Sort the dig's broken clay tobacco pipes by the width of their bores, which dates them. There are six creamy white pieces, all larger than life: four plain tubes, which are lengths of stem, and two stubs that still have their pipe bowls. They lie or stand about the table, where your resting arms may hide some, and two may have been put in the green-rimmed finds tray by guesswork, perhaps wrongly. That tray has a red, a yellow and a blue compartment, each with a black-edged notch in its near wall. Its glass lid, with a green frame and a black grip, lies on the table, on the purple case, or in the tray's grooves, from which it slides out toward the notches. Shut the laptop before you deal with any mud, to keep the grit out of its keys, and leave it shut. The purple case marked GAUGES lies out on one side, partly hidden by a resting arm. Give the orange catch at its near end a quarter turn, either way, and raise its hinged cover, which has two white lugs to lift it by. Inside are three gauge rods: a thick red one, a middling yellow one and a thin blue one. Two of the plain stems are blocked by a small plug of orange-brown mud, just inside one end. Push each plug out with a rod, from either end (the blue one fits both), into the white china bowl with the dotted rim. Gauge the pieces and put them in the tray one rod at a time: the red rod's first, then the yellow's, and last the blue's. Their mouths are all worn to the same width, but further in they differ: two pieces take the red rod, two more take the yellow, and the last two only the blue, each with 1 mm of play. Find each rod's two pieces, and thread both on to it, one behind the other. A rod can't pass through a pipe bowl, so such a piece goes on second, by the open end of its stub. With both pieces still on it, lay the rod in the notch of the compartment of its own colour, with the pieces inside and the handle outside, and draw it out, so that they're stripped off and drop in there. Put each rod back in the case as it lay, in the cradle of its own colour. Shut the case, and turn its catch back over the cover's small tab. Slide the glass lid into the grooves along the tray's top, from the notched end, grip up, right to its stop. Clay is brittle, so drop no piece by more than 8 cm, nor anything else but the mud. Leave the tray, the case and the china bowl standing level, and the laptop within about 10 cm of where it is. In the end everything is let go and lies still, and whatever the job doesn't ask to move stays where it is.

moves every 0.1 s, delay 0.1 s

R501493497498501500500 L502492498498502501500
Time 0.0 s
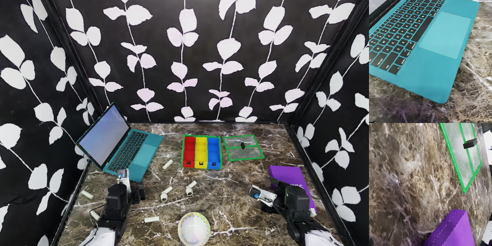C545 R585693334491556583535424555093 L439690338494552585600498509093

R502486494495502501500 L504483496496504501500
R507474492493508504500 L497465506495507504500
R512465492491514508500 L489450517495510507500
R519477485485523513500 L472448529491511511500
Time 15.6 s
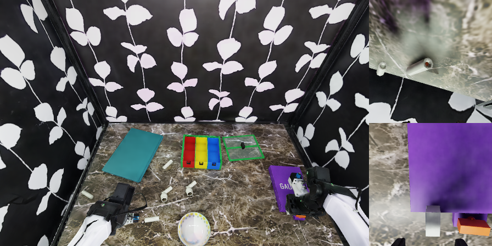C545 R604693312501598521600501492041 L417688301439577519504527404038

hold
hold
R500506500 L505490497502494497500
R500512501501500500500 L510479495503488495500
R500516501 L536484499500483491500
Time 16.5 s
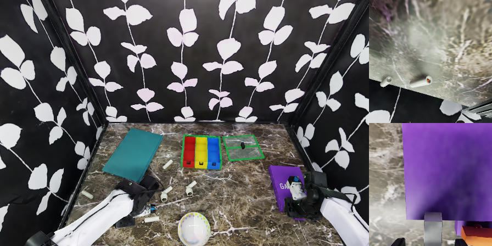C545 R603699311501598522600500492041 L437687305444583509516521404038

R500507502 L586510501490472486500
R501502503500500500495 L583510500488475488500
R501501502500500500495 L580510500486477489500
R500502501499500500494 L566508500488483492500
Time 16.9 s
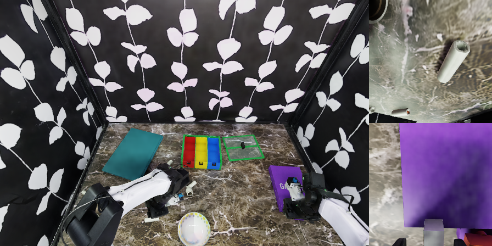C545 R603700312502598522600500492038 L465691310456589493537511408038

R500502500499500500494 L552506501490487495500
R500502500499500500494 L528501495492491498500
R500501500499500500494 L512499491493494500500
R500500500500500500494 L501497489493496502500
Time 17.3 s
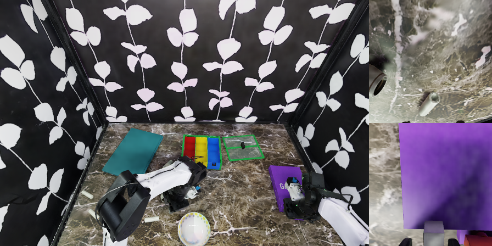C545 R603701312502598521600500492030 L481694314464592485546503412038

R500500500500500500494 L499497490494497502500
R500499501500500500494 L499497491494498502500
R500499501500500500494 L500498492495498502500
R500499501500500500494 L500498494496498502500
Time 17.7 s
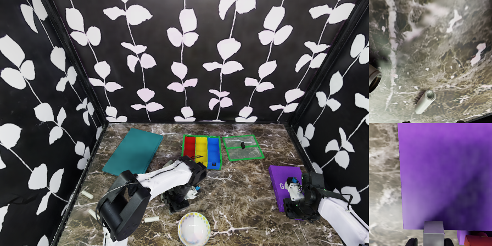C545 R604701312502598521600500492021 L481694313464591482548502412038

R500499501500500501494 L500499495497499501500
R499499501500500501494 L500499497
R498499501500500502494
R498499501500499502495
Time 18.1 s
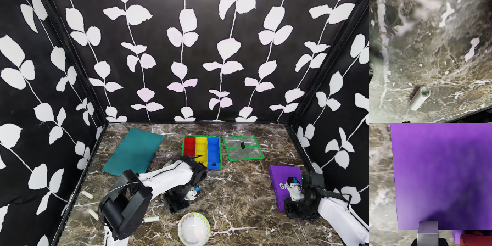C545 R604701311504598520600498491014 L481693311463590478549500413038

R498499501500499502495
R498499501500499502495
R498499501501500502507
R498499501
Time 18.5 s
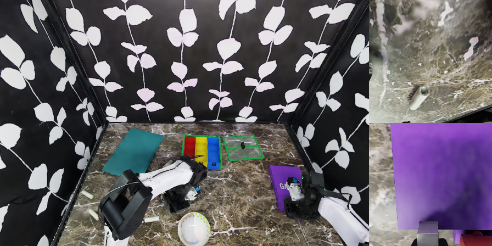C545 R604701311503598520600499491014 L481693311463590478549499413038

R498499501
R498491500 L500490500499496500500
R499483499 L500479498498491499500
R499472501 L498479503497477496500
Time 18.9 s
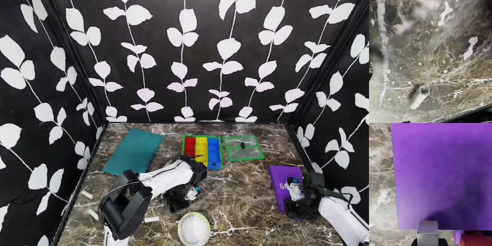C545 R604701312502598520600500491014 L482692311463590478550499413038

R500464502502499500500 L495485506496465494500
R500455508504499500500 L490491511496457493500
R501449512505500499500 L490495513496455493500
R501445519506500499500 L494497513496455492500
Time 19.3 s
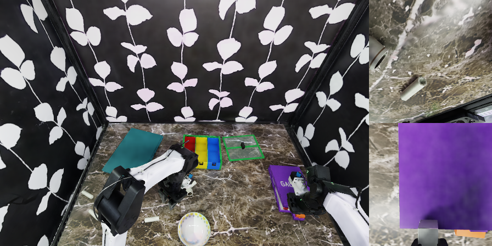C545 R604690314501598521600501491014 L480688315478591466575494434038

R503445524507500498500 L496497514495455491500
R503449530508500498500 L497498516496454491500
R503454533508501498500 L497499519497454491500
R504456538509501498500 L498499521498454491500
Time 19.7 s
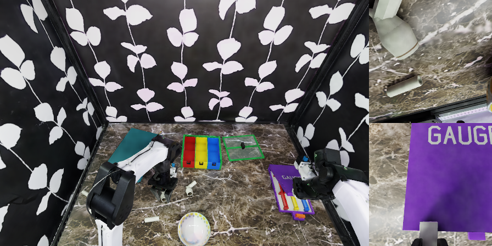C545 R605674322501596528600502492014 L476687320501590456596486475038

R504455544512501497500 L498500521498454490500
R505458550514501497500 L497500520498454490500
R506460554516501497500 L496498521499454490500
R506464559516501497500 L496495524500453490500
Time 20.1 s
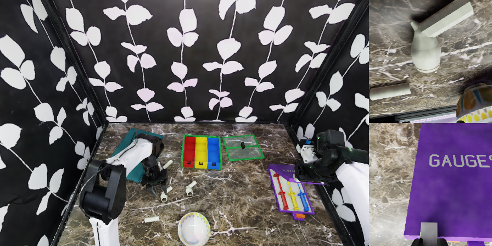C545 R606662333501594534600502492014 L473689325527587458596481521038

R506467564518501497500 L496492526501453490500
R507471569519501496500 L495493527501453491500
R507475572520501496500 L495493527501453491500
R507480576521501496500 L494494528500452491500
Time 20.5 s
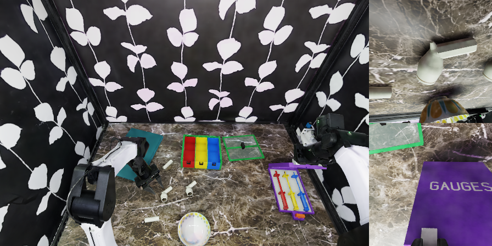C545 R607654348501590543600502492014 L469689331548584473575477563038

R507485577521501496500 L492493530501452491500
R507492576520501496500 L491493531501453491500
R507498574518501496500 L490493532502454491500
R507503564515501496500 L490493527505462492500
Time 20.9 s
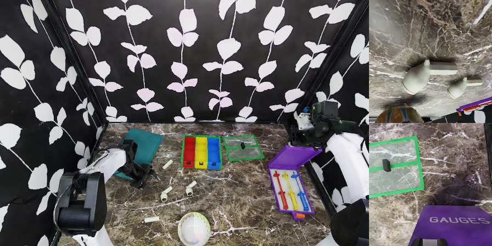C545 R608650368502582557600503492014 L466690336559580495537478590038

R506506554513501496500 L491493523507471494500
R505510542510501496500 L494492518508482496500
R505512535508502497500 L497492515508489497500
R504510525505502497500 L498492512507494498500
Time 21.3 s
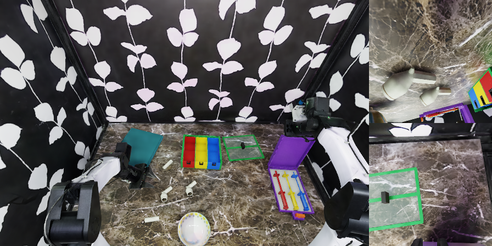C545 R609652382503575566600503493014 L464690340561578511511478597038

R504509517503502497500 L499493508506496498500
R504507510501502497500 L499493506506498498500
R504507507500502497500 L499493505506498498500
R504507507500502497500 L499494504505499499500
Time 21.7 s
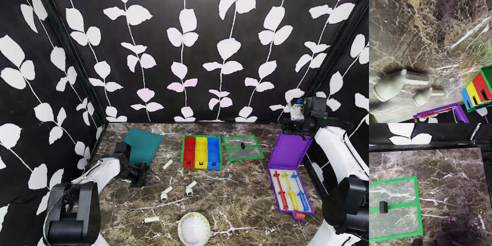C545 R609653386503573568600503493014 L464690341561578515508475597038

R504506506500502497500 L499496503503500499500
R504506505500502498500 L500498502
R503505503
R503505501
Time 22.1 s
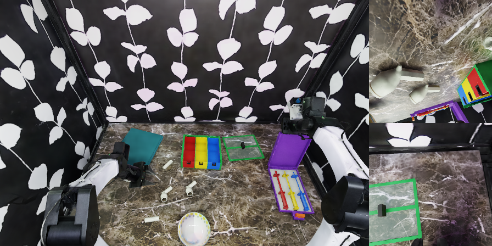C545 R610653387504572569600501493014 L464688342562576518506473596038

R503504499
R502503498
R501503498
R501503498
R501503498
R501503498
R501503498
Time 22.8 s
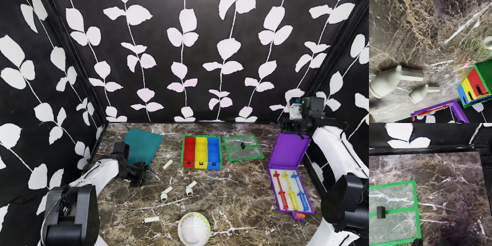C545 R610653388504572570600501493014 L464688342562576518507473596038

R501503498
R501503498
R501503498
R501503498499500499518 L500492497504507502500
R501503498499500499518 L500483493507514503500
R501500499500500500511 L499484487513526505500
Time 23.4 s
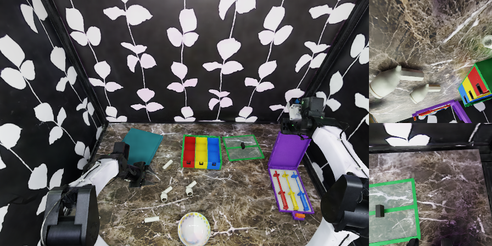C545 R610655387505574568600501492026 L464687342562576517510471595038

R499492501503500500500 L498488481517536507500
R499480497 L498495475518541508500
R498469492502499500500 L498499473517543509500
R497460481 L497501473517544509500
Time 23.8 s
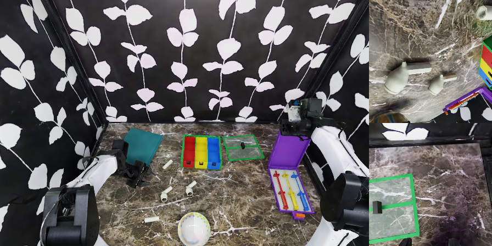C545 R610657387505575566600501492031 L463684339562577510540457581038

R497452471504499500500 L496503473517544510500
R496459453506499500500 L496505473516544510500
R494467438507498499500 L495506472516544511500
R496496430503499499500 L496505473516545511500
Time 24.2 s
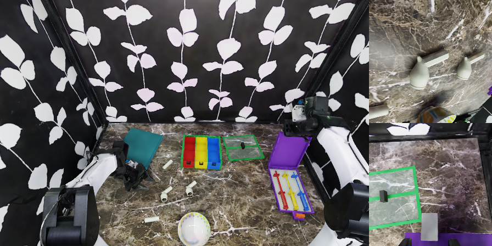C545 R609650377505576565600500492031 L462685333559581501570449550038

R497517436500499500500 L496504473516545511500
R496536444498498500500 L495502474516544511500
R496545450498498500500 L494501474517544510500
R496544451499497500496 L494500473517544510500
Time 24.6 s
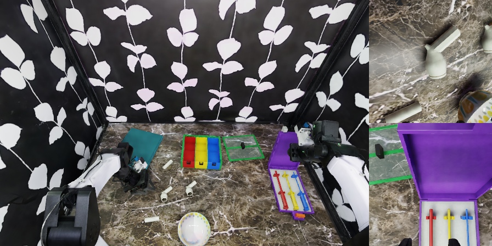C545 R607661352506582557600500491031 L462686328550586492587451508038

R497540453500497500500 L494502471517544510500
R497537456501497500495 L494504470516544511500
R496539457501497500500 L494504470515544511500
R496534464501498501500 L493504472516544511500
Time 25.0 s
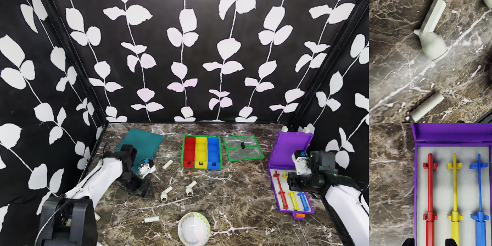C545 R606681332505588548600499491026 L461686322539591490584460463038

R497528471502499501500 L493504473516544511500
R499509490505499501500 L492504474516543511500
R499497502506498500500 L493504477516543511500
R500489511507498500500 L493504479517542510500
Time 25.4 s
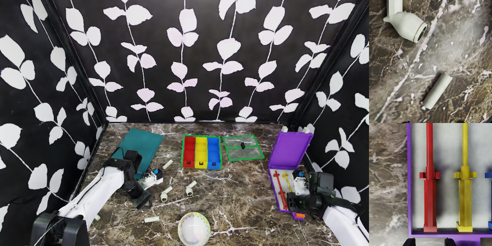C545 R605693319504590543600500490026 L460687314528596492562476426038

R499489511507498500500 L494505480517541510500
R499489510507498501500 L495504482515534508500
R499489510507498501500 L497504484512527507500
R499490508506499500500 L497503490508517505500
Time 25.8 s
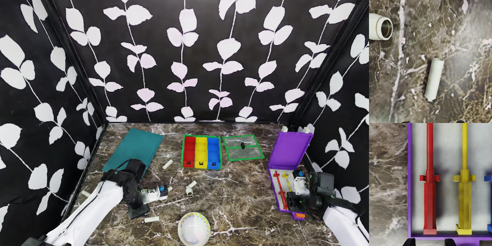C545 R605692320504590544600500491026 L460687308519598499531493405038

R500492506504499500500 L497504494504509504500
R500495504 L497503497502504503500
R500497502 L497504497501502502500
R500497502 L498504496
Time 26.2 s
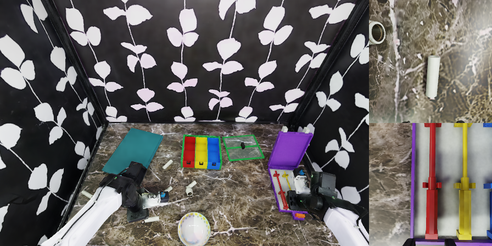C545 R605690321503588548600501492026 L460687307517598502521498402038

R501498502 L498504496
R501498501 L498502497
hold
hold
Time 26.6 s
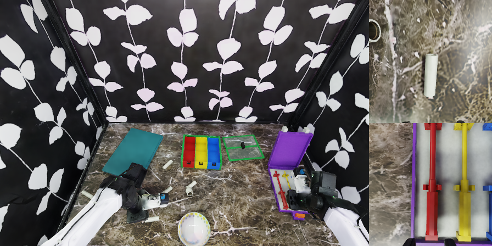C545 R605690322503587548600501492026 L459688306516599502520498402038

hold
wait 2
R501510509502501499500 L503510503501502499500
R502519518504501499500 L505520507503504499500
R502530520504501499500 L507533507503505499500
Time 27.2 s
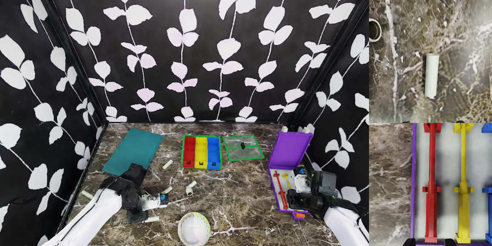C545 R606690324503587550600500492026 L459689306516599502519499402038

R500538515 L508540509503505499500
R499534508501500499500 L506538509502503499500
R500527505 L504533509502502499500
R501522501 L503524509
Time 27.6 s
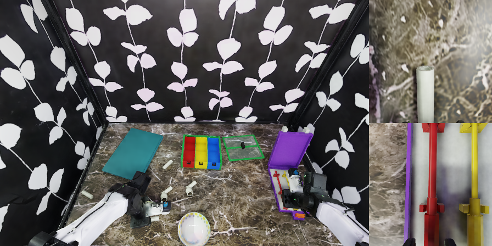C545 R606700328503587550600501493026 L460701305516599500515498401038

R499523497500501499500 L502519506502500499500
R499519495 L502511505
R499514496 L502506504
R499509496 L502503503
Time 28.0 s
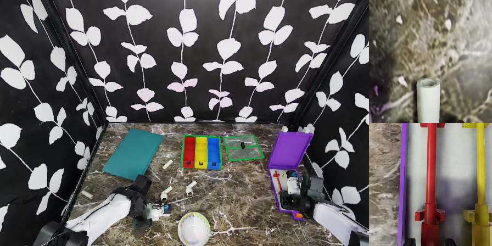C545 R606704328503586551600501493026 L460707306516599502514500401038

R499509495 L501502501
R498510493 L500503500
R498510492497501500500 L500503499
R498509492497501500500 L500502499
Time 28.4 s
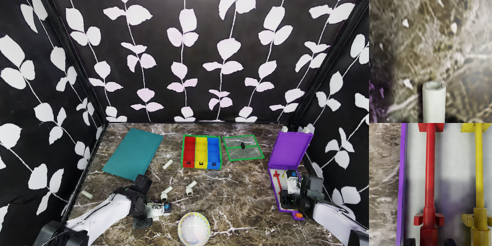C545 R606705329504585552600500493026 L461707307516599503514501401038

R499506495
R500503498
hold
hold
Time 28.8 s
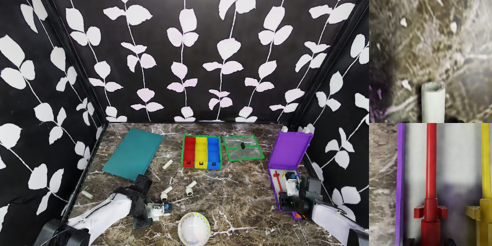C545 R606706327504586550600500492026 L461707307516599502514500401038

hold
R499500499500500500474 L500500500499500500462
R499500500500500500474 L500500500499500500462
R499500500500499501487 L501500500500500500484
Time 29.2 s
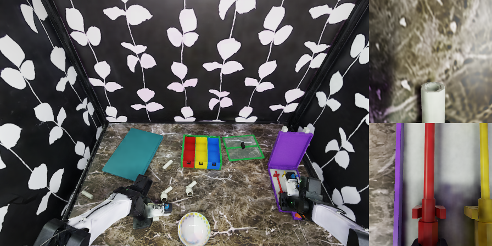C545 R606706327505586550600500491014 L461707307516599502514500401016

R499500500500499501487 L501500500500500500486
R499500500500499501487 L501499500500500500486
L500500500500500500486
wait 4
R497496498499499501490 L498489499499498501490
R497492496498499501490 L496479499499496502490
R495480495498497501490 L500469501510495504490
R494468496498495501490 L505462504523494507490
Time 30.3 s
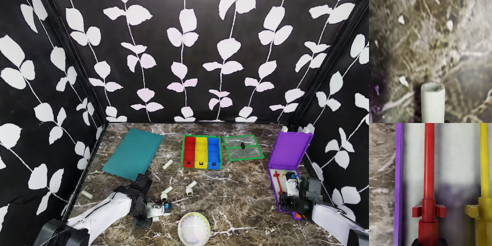C545 R606706327504587550600500492014 L461705306515599501516499401015

R482464490499484501490 L515461501537494507490
R471467485500474500490 L519466498544493507490
R461476478501465500490 L522470496547493505490
R454482474502460500490 L525466502550492501490
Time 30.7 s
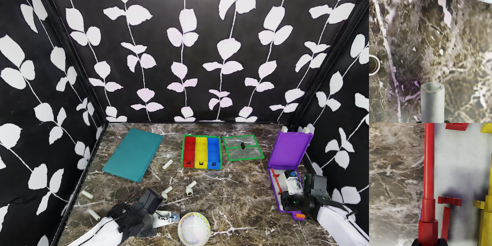C545 R600697324495587550600502507014 L469694302513593534507533406015

R452485473502458500490 L529461505553493498490
R451487471502458500490 L532456506555495495490
R451490469502459500490 L533463504547497495490
R452490468502459500490 L534470501539499495490
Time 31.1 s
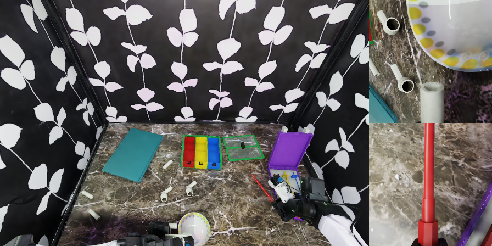C545 R586693317474585545588502547014 L482687296518571569495570429015

R453490469502460500490 L531478503525497494490
R454490469501460500490 L533481504514498492490
R455489470502461501490 L526480506508497490490
R455485472503461501490 L517482506506497490490
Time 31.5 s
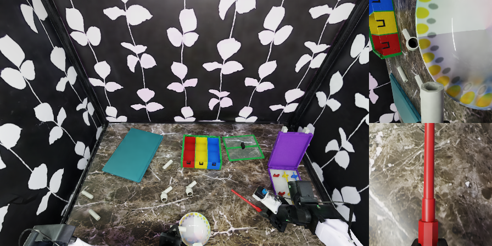C545 R571692307457585530561502579014 L490687294517556581488583445015

R455483475503462502490 L508484506506497493490
R455483476503463502490 L505486506506497494490
R456485479502469502490 L505486506505497494490
R456486482501474501490 L505486506505497494490
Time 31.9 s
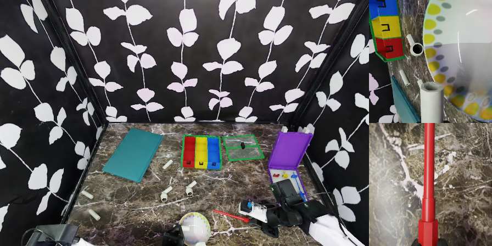C545 R556690298448585511523502597014 L492686294518555581491584446015

R459487489501483501490 L505488505504498495490
R461487497502490502490 L503491504503498496490
R475489504503498502490 L501495502502499498490
R486490508504502502490 L500498501
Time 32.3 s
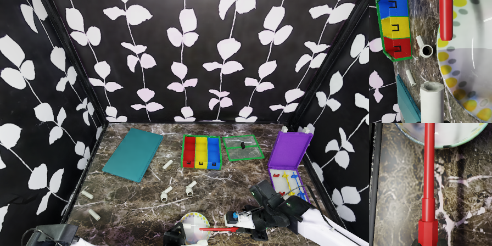C545 R543689292446584496499504600014 L493683295519551584495586449015

R495491511504504501490
R497491510504503501490
R498492509504503500490
R498492508503503500490
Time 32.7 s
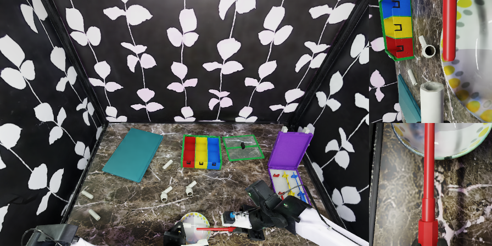C545 R542688292446584497500503600014 L493683295519550584496586450015

R498492507503502500490
R498494505
R499497502
hold
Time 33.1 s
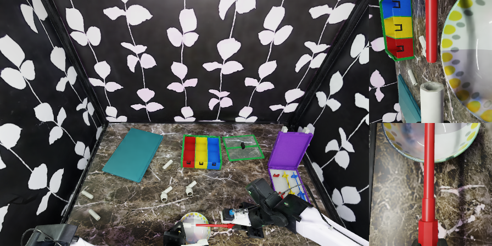C545 R541687294446584500502501600014 L493683295519550584496586450015

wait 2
L503501500499500500490
L507501500499500499490
L510502500
L512502499
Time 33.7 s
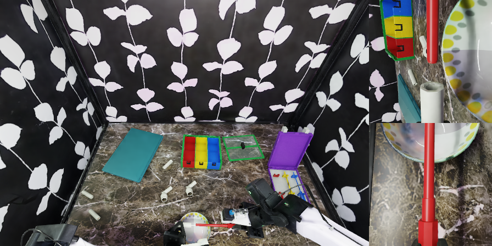C545 R541687294446584501502501600014 L494683295519550584497586449015

L510502499
L507501498
L504501499
L503502499
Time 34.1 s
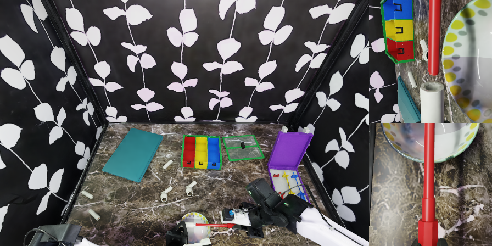C545 R541686294446584501502501600014 L496683295520550584498586449015

L503502499
L503502499
L503502499
L502502499
L501502499
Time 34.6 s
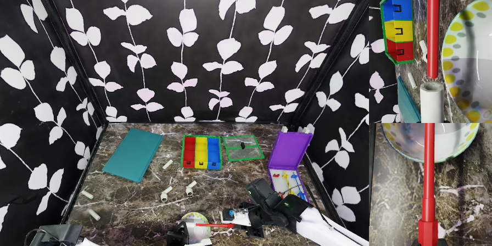C545 R541686294446584501502501600014 L496683295520550584497586449015

hold
hold
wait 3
L504500500
L507500500
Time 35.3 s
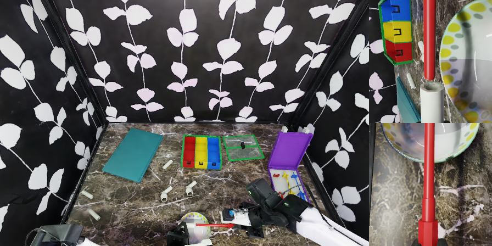C545 R541686294446584501502501600014 L496683295520551584497586449016

L510499500
L510499500
L511498500
L513497500
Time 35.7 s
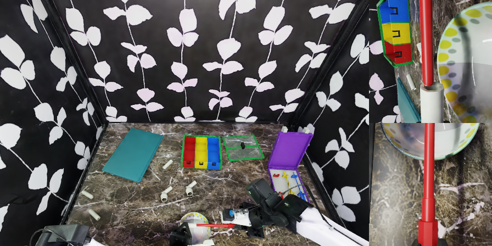C545 R542687294447585501503501600014 L498684295518551584495586449016

R497498500 L512496499500500497490
R497498500 L511495499500500496490
R496497500500499503490 L510494499500500495490
R495497500500499503490 L510494499500500494490
